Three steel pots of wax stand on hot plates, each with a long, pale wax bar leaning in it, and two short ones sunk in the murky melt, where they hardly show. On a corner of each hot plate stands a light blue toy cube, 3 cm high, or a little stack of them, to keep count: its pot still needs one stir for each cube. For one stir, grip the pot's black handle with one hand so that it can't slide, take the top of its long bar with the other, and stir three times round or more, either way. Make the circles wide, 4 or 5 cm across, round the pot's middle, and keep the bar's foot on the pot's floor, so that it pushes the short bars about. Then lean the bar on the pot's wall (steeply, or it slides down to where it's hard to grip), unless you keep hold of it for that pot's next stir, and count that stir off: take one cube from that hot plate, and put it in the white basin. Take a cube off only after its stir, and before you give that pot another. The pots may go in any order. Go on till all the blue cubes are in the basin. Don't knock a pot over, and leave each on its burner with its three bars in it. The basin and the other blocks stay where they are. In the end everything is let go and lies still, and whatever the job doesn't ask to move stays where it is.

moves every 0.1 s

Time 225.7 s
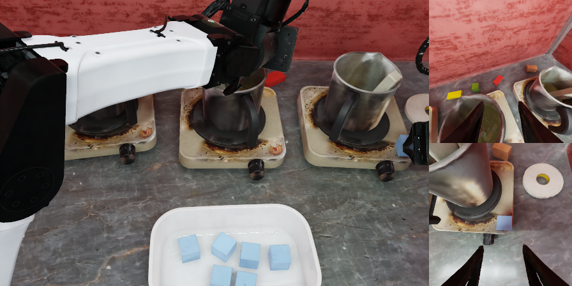C548 R595630365498580560600502501055 L528598398532545584594498466047

R506494518508506499500 L491499503
R504496518507505499500 L490500504498500502500
R504499518506505499500 L490499504
R503501517505505499500 L491498505
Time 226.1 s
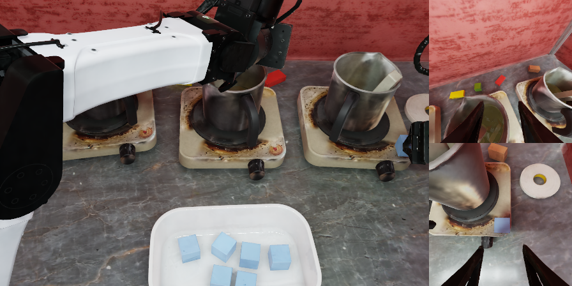C548 R595631366501580561600501497055 L526598399530545584594498467047

R503501517506505499500 L492496504
R503499516506504499500 L494496503
R503496516506503500500 L496498501
R503493516506503500500 L497499499
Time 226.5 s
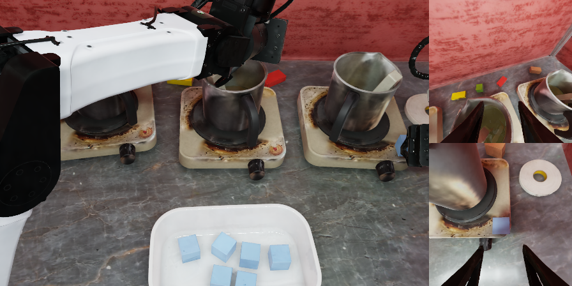C548 R596633366502580560600501495055 L524598401530545584594498467047

R503492516507502500500 L498500498
R502492516507502499500 L498500498
R502492516506502499500 L498500498
R502493513505502499500 L498499498
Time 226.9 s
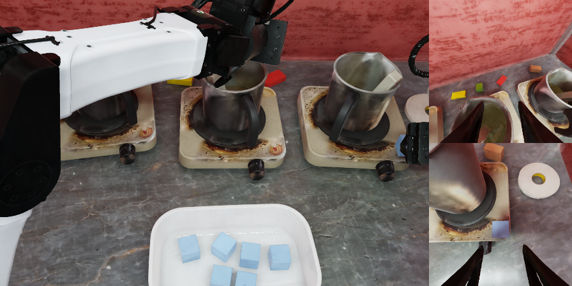C548 R596633368503579562600501494055 L524598400531546583594498466047

R502493510504501500500 L498498499
R501492509504500500500 L499497500
R501493507 L499497500
R501494505 L500498500
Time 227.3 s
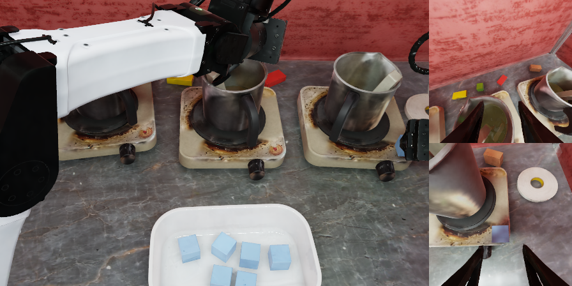C548 R596632370504577564600501493055 L524597400531547583594499466047

R500496503
hold
hold
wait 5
R499508503
